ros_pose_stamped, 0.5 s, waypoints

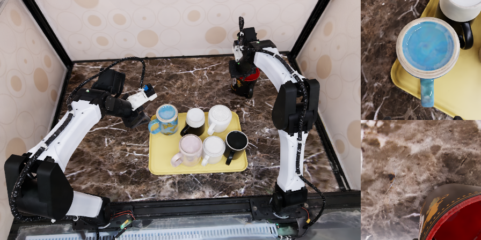R 534 -229 105, 41 5 -91, 9 -100 -1, 8. L 314 151 164, 27 -52 -81, -89 -45 -1, 49. Camera -111 33 837, 51 -1 -86, -5 -100 -2
right_pose: {position: {x: 0.5344, y: -0.2292, z: 0.1046}, orientation: {x: -0.977, y: -0.044, z: -0.210, w: 0.014}}
right_gripper: {position: 0.0077}
left_pose: {position: {x: 0.3136, y: 0.1514, z: 0.1644}, orientation: {x: 0.809, y: -0.501, z: 0.265, w: 0.156}}
left_gripper: {position: 0.0494}

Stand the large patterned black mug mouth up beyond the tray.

right_pose: {position: {x: 0.5315, y: -0.2296, z: 0.0978}, orientation: {x: -0.979, y: -0.039, z: -0.199, w: 0.019}}
right_gripper: {position: 0.0000}
left_pose: {position: {x: 0.3165, y: 0.1329, z: 0.0809}, orientation: {x: 0.814, y: -0.500, z: 0.251, w: 0.157}}
left_gripper: {position: 0.0496}
